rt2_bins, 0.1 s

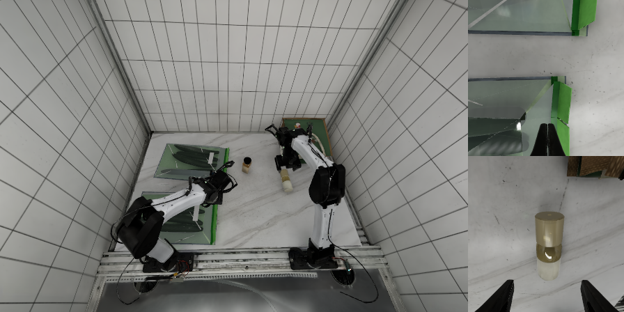R 389 -236 109, -3 -15 -99, 5 -99 15, 67. L 259 135 65, 36 3 -93, -6 -100 -5, 0. Camera -137 67 909, 61 -4 -79, -2 -100 3

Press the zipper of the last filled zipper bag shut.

0 128 128 128 128 128 128 70 128 128 128 129 128 129 255
